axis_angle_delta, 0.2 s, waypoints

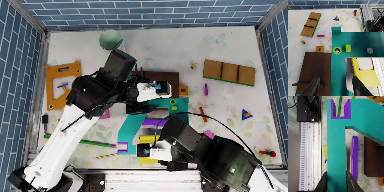R 140 -16 286, 0 51 -86, 100 0 0, 28. L 292 -4 306, 0 -71 -71, -100 1 0, 55. Camera 154 18 868, 26 2 -97, -1 -100 -2

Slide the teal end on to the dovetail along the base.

right gripper: 0.0
left position: -0.1 -1.4 -1.2; rotation: 0.09 -0.49 0.87 0.5; gripper: 5.4
